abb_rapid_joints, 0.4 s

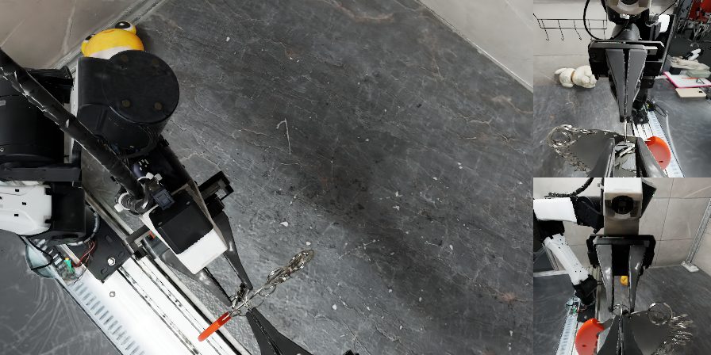R joints 52 48 51 -12 -29 -5, 123 -17 355, 15 98 -14, 99 -15 0, 1. L joints -38 58 60 -28 57 21, 129 27 346, -14 -96 -24, -99 13 3, 21. Camera 145 -2 750, 19 18 -97, 70 -71 0
T_ROB_R: MoveAbsJ [52.1,48.0,50.6,-12.5,-29.0,-4.6], vmax, fine, tool0;
T_ROB_R: g_MoveTo 1.1;
T_ROB_L: MoveAbsJ [-38.4,57.7,60.3,-28.3,56.8,21.5], vmax, fine, tool0;
T_ROB_L: g_MoveTo 21.0;

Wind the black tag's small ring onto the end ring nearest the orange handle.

T_ROB_R: MoveAbsJ [52.1,47.8,50.5,-12.7,-28.1,-4.6], vmax, fine, tool0;
T_ROB_R: g_MoveTo 0.0;
T_ROB_L: MoveAbsJ [-39.2,56.6,60.1,-28.3,55.8,21.7], vmax, fine, tool0;
T_ROB_L: g_MoveTo 17.8;
